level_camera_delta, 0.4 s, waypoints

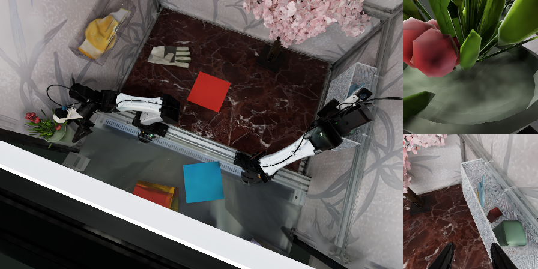R 496 729 254, 56 58 59, 74 -3 -67, 42. L -541 843 185, -61 12 -79, -79 6 61, 78. Camera 1176, 0 98 21, 100 0 0

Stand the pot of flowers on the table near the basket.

R502496504505501499499 L546410572498531513459
